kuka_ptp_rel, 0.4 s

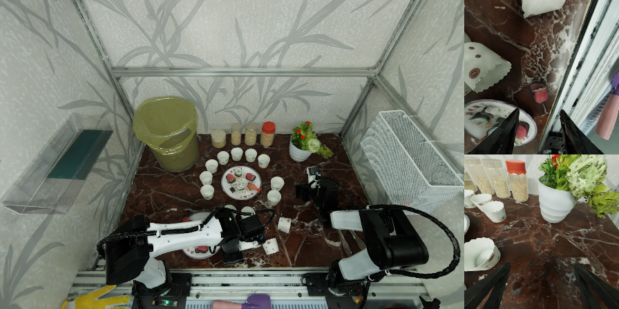R joints 5 89 23 38 1 -6, 382 -272 70, 88 7 -46, 13 -99 9, 94. L joints -68 87 58 -58 0 9, 92 61 70, 0 -4 -100, -98 -20 0, 57. Camera -115 56 875, 63 0 -77, 0 -100 0

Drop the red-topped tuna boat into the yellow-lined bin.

L: PTP_REL {A1 -0.23, A2 2.74, A3 -4.55, A4 7.50, A5 -0.42, A6 -1.35}
L: GRIP(55.8)
